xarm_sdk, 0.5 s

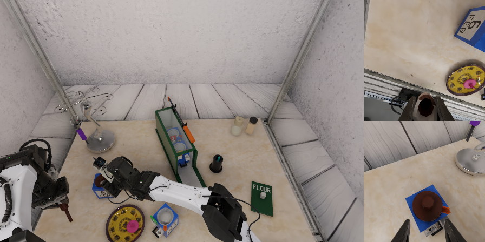R 298 270 154, 39 74 -55, 89 -46 0, 44. L 204 398 174, -3 -4 -100, 46 -89 2, 23. Camera -75 5 863, 69 -4 -72, -4 -100 2
right.set_servo_cartesian([298.5, 270.1, 153.8, -179.8, -56.3, 62.2])
right.set_gripper_position(398)
left.set_servo_cartesian([204.0, 398.3, 173.6, 178.7, 2.4, 27.4])
left.set_gripper_position(209)

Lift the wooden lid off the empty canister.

right.set_servo_cartesian([312.2, 291.1, 129.8, -179.7, -56.5, 62.1])
right.set_gripper_position(405)
left.set_servo_cartesian([203.8, 398.6, 173.6, 178.8, 2.4, 27.4])
left.set_gripper_position(0)
